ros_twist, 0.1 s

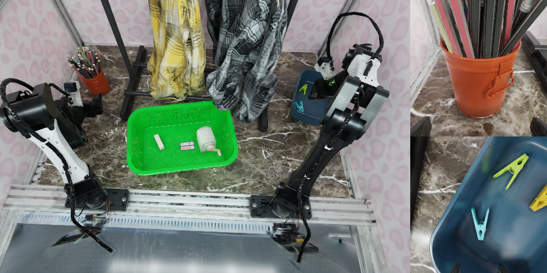R 404 -457 109, 22 23 -95, 22 -96 -19, 35. L 389 424 72, 97 0 -23, 0 -100 1, 93. Camera -188 -47 857, 47 0 -88, 4 -100 2

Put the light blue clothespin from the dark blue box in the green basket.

right_twist: {linear: {x: 0.005, y: 0.010, z: -0.078}, angular: {x: -0.01, y: 0.02, z: 0.00}}
right_gripper: {position: 0.036}
left_twist: {linear: {x: 0.000, y: 0.000, z: 0.000}, angular: {x: 0.00, y: 0.00, z: 0.00}}
left_gripper: {position: 0.094}
